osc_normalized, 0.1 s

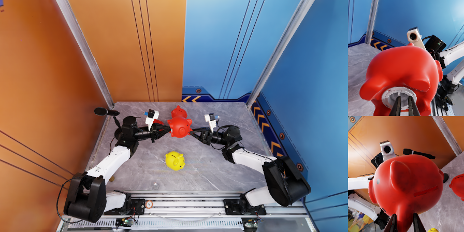R 283 -39 269, 19 98 11, 77 -8 -63, 21. L 292 82 285, 21 -98 -4, -90 -20 38, 10. Camera -120 51 868, 65 0 -76, 0 -100 0

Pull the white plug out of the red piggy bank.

[0.000, 0.000, 0.000, 0.000, 0.000, 0.000, 1.00, 0.000, 0.000, 0.000, 0.000, 0.000, 0.000, 0.78]
